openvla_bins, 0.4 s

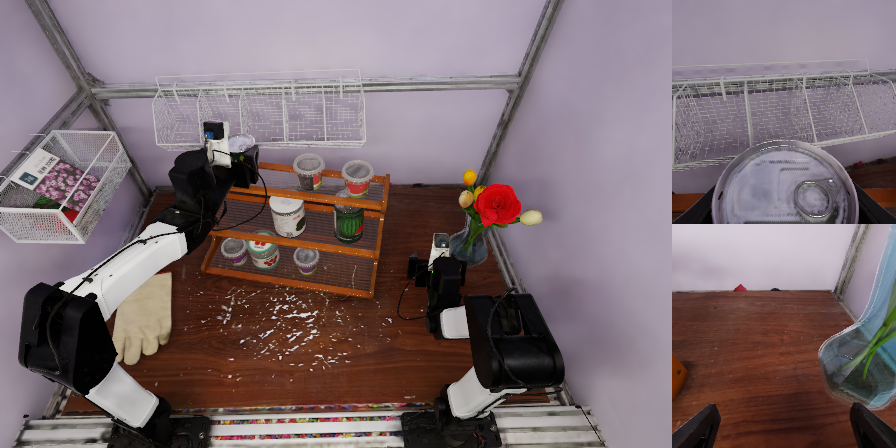R 258 87 928, 15 -49 86, 99 5 -14, 92. L -218 -169 798, 21 -72 66, 98 16 -14, 72. Camera 871, 0 -65 -76

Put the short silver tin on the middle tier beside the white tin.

128 128 128 128 128 128 255 116 147 105 128 128 128 187
